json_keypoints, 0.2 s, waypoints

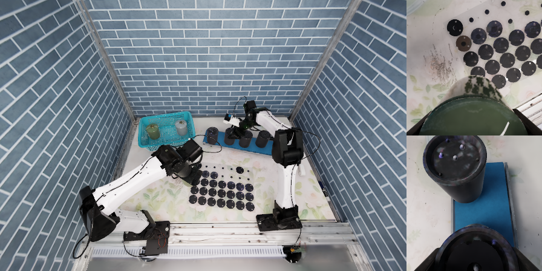R 475 -149 116, 19 57 -80, 94 -34 -2, 69. L 181 99 201, 25 -17 -95, -58 -82 -1, 78. Camera -154 53 883, 63 -3 -78, -6 -100 -1
{"right": {"points": [452.3, -217.5, 212.3, 433.4, -134.1, 117.1, 517.1, -164.3, 115.6]}, "left": {"points": [150.2, 119.8, 315.6, 152.5, 59.5, 201.0, 208.9, 139.3, 201.8]}}

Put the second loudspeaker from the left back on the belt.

{"right": {"points": [451.6, -217.8, 209.1, 437.7, -136.6, 113.6, 510.8, -163.1, 112.1]}, "left": {"points": [150.0, 119.7, 315.4, 155.7, 64.3, 200.7, 205.5, 134.8, 201.6]}}
